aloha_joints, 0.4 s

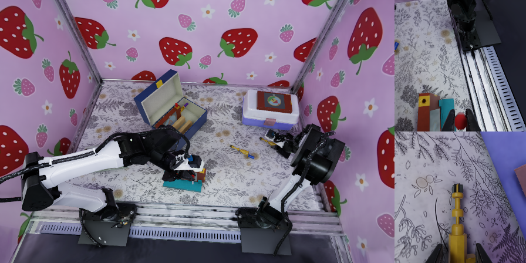R joints -31 103 49 -16 -35 -91, 344 -404 27, 55 33 -77, 80 -48 36, 34. L joints -61 71 59 -39 28 31, 86 -19 215, -15 -72 -68, -98 21 0, 11. Camera -194 -42 911, 56 1 -83, 4 -100 1
[-1.061, 1.234, 1.029, -0.674, 0.493, 0.535, 0.12, -0.549, 1.791, 0.851, -0.278, -0.619, -1.595, 0.36]

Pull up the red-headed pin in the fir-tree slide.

[-1.061, 1.234, 1.029, -0.674, 0.493, 0.535, 0.00, -0.550, 1.623, 1.007, -0.617, -0.598, -1.573, 0.42]
